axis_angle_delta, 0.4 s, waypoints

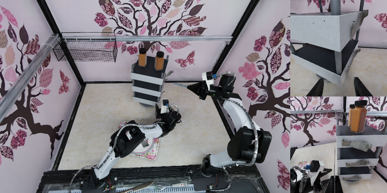R 366 -225 334, 35 94 -7, 94 -35 -2, 2. L 390 -81 145, 98 12 -13, 11 -99 -4, 50. Camera -112 80 870, 62 -7 -78, -9 -100 2

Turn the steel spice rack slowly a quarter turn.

right position: 0.0 0.0 0.0; rotation: -0.63 0.15 -0.76 0.1; gripper: 0.0
left position: 2.9 0.5 0.5; rotation: -0.15 -0.68 0.72 4.4; gripper: 5.0
